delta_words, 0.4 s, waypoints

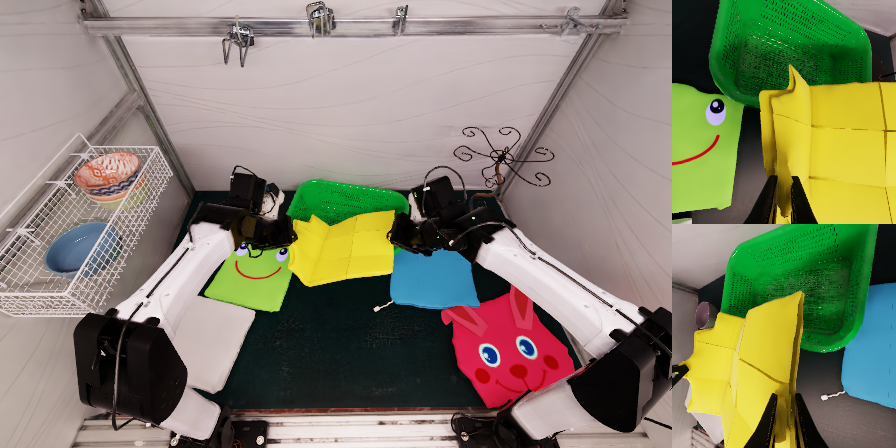R 137 561 432, -38 76 52, 87 49 -7, 15. L -109 582 447, 43 78 45, 90 -43 -12, 9. Camera 793, 0 77 64, 100 0 0

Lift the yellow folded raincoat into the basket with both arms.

R right 23 down 10 away 104 tipaway 1 cw 6 tipright 3 close 15 L right 4 up 5 away 126 tipaway 5 cw 3 close 9
